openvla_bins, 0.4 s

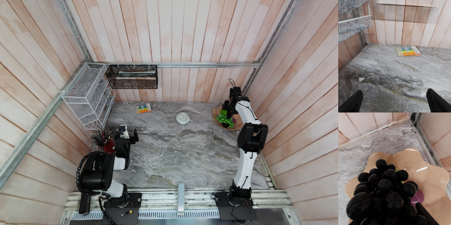R 445 -23 1019, 23 18 96, 90 32 -28, 61. L -274 126 925, -10 -62 78, 99 -11 4, 94. Camera 909, -1 -64 -77

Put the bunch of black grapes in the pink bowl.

127 129 129 128 127 129 234 128 128 128 128 128 128 255
